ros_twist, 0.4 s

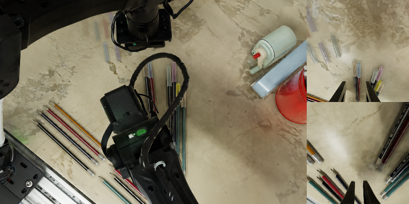R 187 65 37, 2 3 -100, 87 -49 0, 15. L 367 198 72, -3 -5 -100, 66 -75 2, 29. Camera 150 14 756, 19 14 -97, 61 -79 0

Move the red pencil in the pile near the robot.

right_twist: {linear: {x: 0.048, y: -0.043, z: -0.039}, angular: {x: 0.02, y: 0.01, z: -0.40}}
right_gripper: {position: 0.014}
left_twist: {linear: {x: -0.002, y: -0.048, z: -0.039}, angular: {x: 0.00, y: 0.01, z: -0.06}}
left_gripper: {position: 0.030}
